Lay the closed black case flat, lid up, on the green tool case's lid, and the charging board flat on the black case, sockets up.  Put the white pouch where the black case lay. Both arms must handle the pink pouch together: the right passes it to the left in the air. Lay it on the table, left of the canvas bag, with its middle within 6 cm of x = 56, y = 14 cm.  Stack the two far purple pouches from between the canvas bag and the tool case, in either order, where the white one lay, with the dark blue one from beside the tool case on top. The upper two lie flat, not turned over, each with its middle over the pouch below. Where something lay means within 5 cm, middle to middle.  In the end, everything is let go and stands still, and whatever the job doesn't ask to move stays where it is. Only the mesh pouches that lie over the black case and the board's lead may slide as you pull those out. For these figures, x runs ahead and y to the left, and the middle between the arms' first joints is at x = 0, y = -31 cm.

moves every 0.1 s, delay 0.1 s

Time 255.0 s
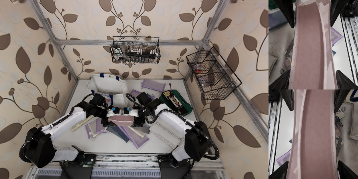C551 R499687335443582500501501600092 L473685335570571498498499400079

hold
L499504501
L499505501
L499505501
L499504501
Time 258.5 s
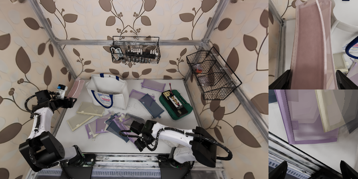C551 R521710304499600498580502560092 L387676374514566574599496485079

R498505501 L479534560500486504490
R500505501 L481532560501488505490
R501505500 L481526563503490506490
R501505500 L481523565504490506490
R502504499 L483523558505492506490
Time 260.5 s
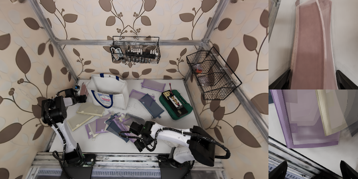C551 R520712304500600499579500561092 L381722407499573569600500501079

L499501503
L500501502
hold
hold
hold
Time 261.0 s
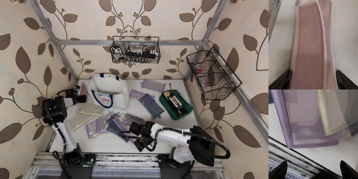C551 R520712304500600499579500561092 L381722407498572569600500502079

hold
hold
R501504498500500500487 L500499500500500500516
R502509496500500500487 L500499500500500500516
R502514496500500500492 L500499500500500500513
R499516497
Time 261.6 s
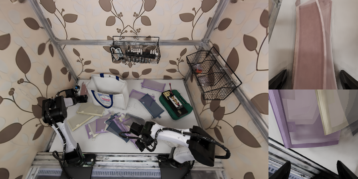C551 R522714303502600498579499561080 L381722407498572569600500502093

R495516499 L500494497
R493516500501500503500 L500489494
R493515502502500503500 L500481489
R492515502502500503500 L500472487
R489511505502500503500 L500463485
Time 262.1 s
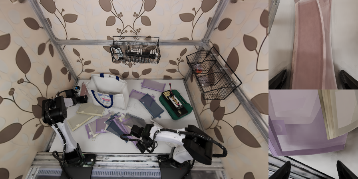C551 R523720302503600498579499561080 L381723405499573568600499502093

R487507508502500503500 L500458486
R485503511502500503500 L500457483
R485499513502500504500 L500458478
R483496514502500504500 L503457469
R481495516502500505500 L506454463
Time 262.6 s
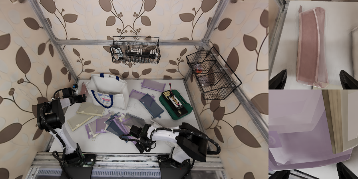C551 R521723304504600497580499560080 L382709399498572569600500503093

R481495515502499504500 L510452458
R482496515502499504500 L512451456
R482496515502499504500 L510461462
R482495515502499504500 L508472468
R483495514502499504500 L505487479498502499500
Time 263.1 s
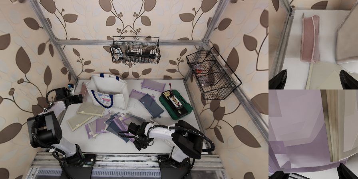C551 R518723307503600497580499560080 L386692387497570571600501504093

R484495513502499504500 L504496485497502499500
R487496510502499503500 L502498490
R489496508502499503500 L501495493
R490496507502499503500 L501493494
R491496506502499503500 L501493495
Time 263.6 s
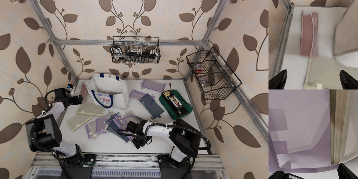C551 R516723309503600498580499560080 L386693384498572569600500503093

R491496506502499503500 L500493496
R491496506502499503500 L500493497
R492497506502499503500 L500496499
R494498504
R497500503
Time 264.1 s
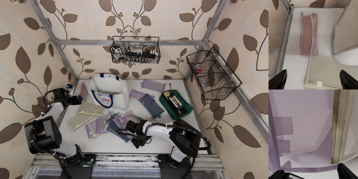C551 R514722310501600499579500561080 L387691383499572570600500502093

hold
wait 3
R503500497
R505500494
R508500490
R511500487
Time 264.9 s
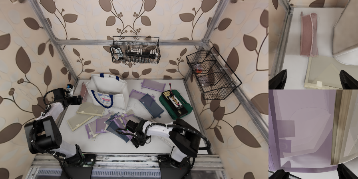C551 R514722310500600499579500561080 L387691383499572569600500502093

R509500484
R504499483
R499500484
R497500485
R497500491
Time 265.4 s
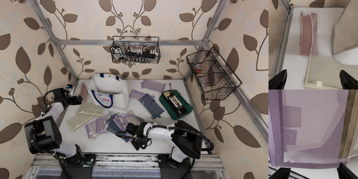C551 R514722306500600500579500562080 L387691383499572569600500502093

R496500497
R496500502
R494500504
R495500505
R495500506
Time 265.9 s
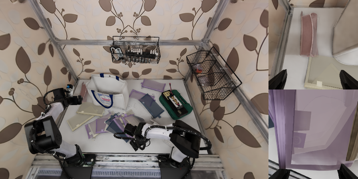C551 R511722307500600500579500562080 L387691383499572569600500502093

R496500506
R496500506
R499500503
hold
R502500498
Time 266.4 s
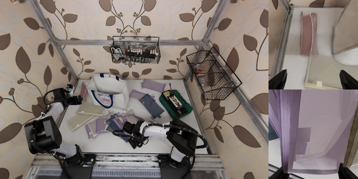C551 R509722309500600500580500561080 L387691383499572569600500502093

R502500498
R502500498
R502500498
R502500498
R502500498
R502500498
R502500498
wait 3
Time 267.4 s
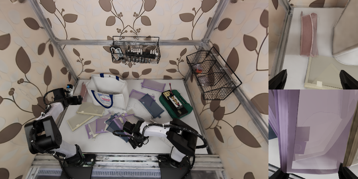C551 R510722309500600500580500561080 L387691383499572570600500502093

hold
R502500497
R505499493
R508499490
R511498486
R509489487
R506481491
R503474495
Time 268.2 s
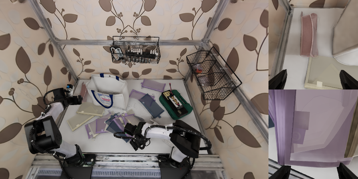C551 R513720306501600499579500561080 L386691383499572570600500502093

R501470497
R499461501
R500455504
R503457517501493503500
R506463529502486506500
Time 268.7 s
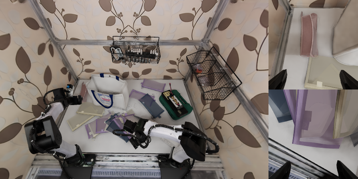C551 R511706308499600501579501562080 L386691383499572570600500502093

R510477541503477509500
R508486545504469512500
R503491548505463515500
R495491551506460518500
R489491554508459520500
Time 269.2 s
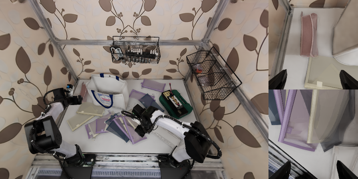C551 R519701327488599501560506580080 L386691383499572570600500502093

R486494555508458520500
R485497553508459520500
R483498553508460520500
R481499552508461520500
R480500551508463520500
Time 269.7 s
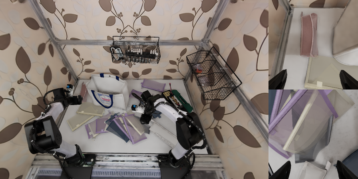C551 R518702349470595498521509597080 L386691383499572570600500502093

R480501548507464520500
R480502546506466519500
R483511533504472516500
R486519519502479513500
R490522502500486509500
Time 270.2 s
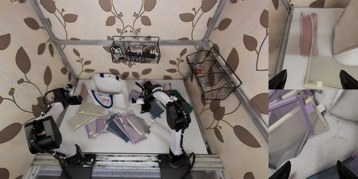C551 R514706368457590492486502599080 L386691383499572570600500502093

R491520500500492507500
R491511500501495507500
R493508498499497506500
R494507497498498505500
R495507496497499504500
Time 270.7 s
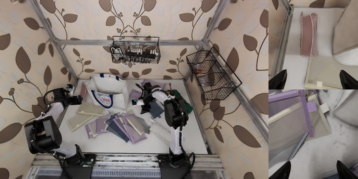C551 R513710369454589491479499598080 L386691383499572570600500502093

R495506496497500504500
R495506496497500504500
R496506496497500503500
R498504498498500502500
hold
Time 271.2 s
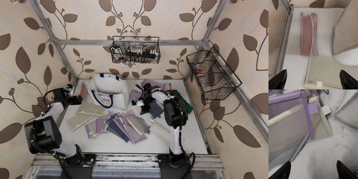C551 R512712368452587489478501598080 L386691383499572570600500502093

hold
hold
hold
hold
R499502500500498499460
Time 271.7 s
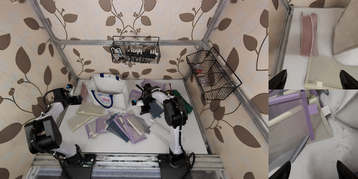C551 R511711368451587489479501598080 L386691383499572570600500502093

R498505499501496498460
R496508499501493497468
R495509500501492496489
R494509501502491495494
R492507501503490494500
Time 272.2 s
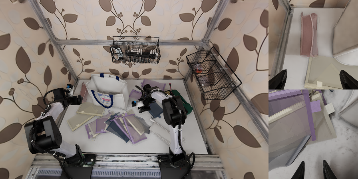C551 R511715368453587485473502596031 L386691383499572570600500502093

R493507501503490494500
R495509501503491494500
R498510500502494495500
R500511500502496496500
R500510501502497496500
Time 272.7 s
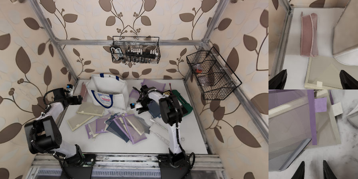C551 R509719367456588483466502594031 L386691383499572570600500502093

R500512501502498497500
R498513500502498497500
R497513498501499497500
R493510497501499497500
R489508496501499497500
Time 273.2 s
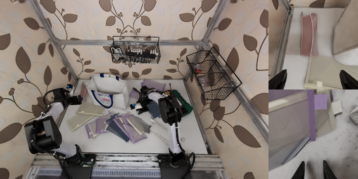C551 R509722368456588484465500594031 L386691383499572570600500502093

R486506495501499496500
R485505494500499496500
R486505495500500496500
R487505496500501496500
R487504497500501496500
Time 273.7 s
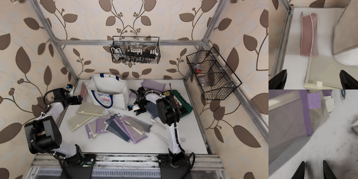C551 R504722366457588483463500593031 L386691383499572570600500502093

R486504497500501496500
R485504497501501497500
R484503498501501497500
R484503498501501497500
R484503498501501497500
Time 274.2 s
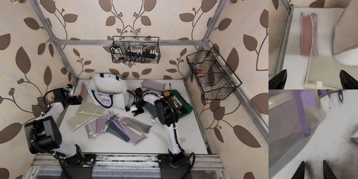C551 R499723364457588482463501593031 L386691383499572570600500502093

R484502499501501497500
R484499502502501497500
R486499503502501497500
R488499503503501497500
R492499503502501497500
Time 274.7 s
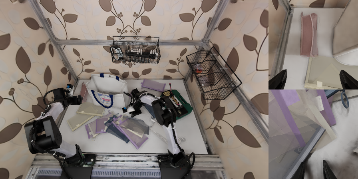C551 R494724362458589481463502593031 L386691383499572570600500502093

R494499504502501498500
R496499504502501498500
R496499504502501498500
R496499504502501498500
R496499504503501498500
R497499504502500498500
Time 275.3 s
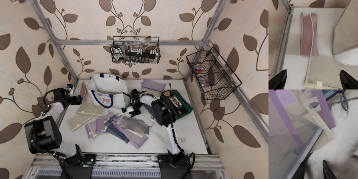C551 R493724362458589482464502593031 L386691383499572570600500502093

R498499503
R499499503
hold
hold
R501500498
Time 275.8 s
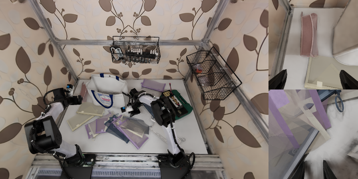C551 R493723363459590484464500593031 L386691383499572570600500502093

R501500498
hold
hold
hold
hold
